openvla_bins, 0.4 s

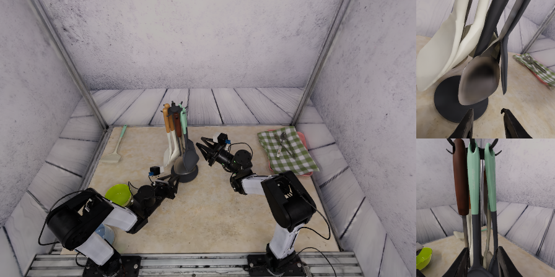R -27 17 821, -81 -55 18, 54 -61 57, 28. L -147 171 890, 48 -53 70, 83 3 -55, 33. Camera 891, 0 -67 -74

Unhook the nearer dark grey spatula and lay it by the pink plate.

123 126 125 130 125 125 80 138 128 129 132 131 127 96
